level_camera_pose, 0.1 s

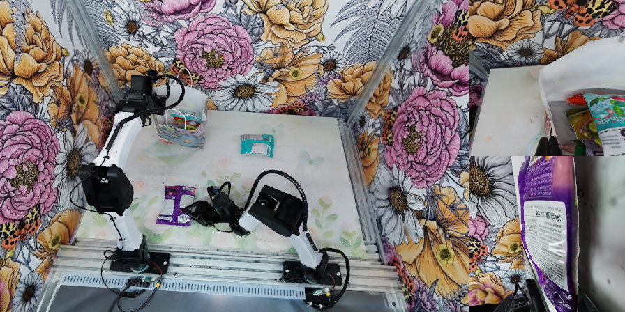R -151 949 369, -92 34 18, 33 94 -7, 49. L -281 697 713, -4 62 78, 99 14 -5, 3. Camera 980, 2 83 56, 100 -3 0
R462737342408534518533594493049 L430674428496562578599514495003

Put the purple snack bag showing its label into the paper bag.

R460738343408536518535593491044 L430674428496562578599514495000
